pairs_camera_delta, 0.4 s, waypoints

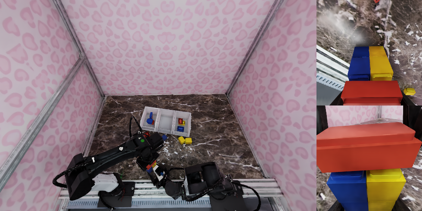R -31 387 796, -69 -39 60, 70 -55 45, 63. L -46 326 745, 13 69 72, 70 -58 42, 63. Camera 889, -1 -64 -77

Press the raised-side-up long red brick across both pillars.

R: position x=+0 y=+0 z=+0 rotation rx=-0.1 ry=+0.2 rz=+0.1 grip=-6 | L: position x=-2 y=+1 z=+1 rotation rx=+0.5 ry=-0.1 rz=+0.4 grip=-41
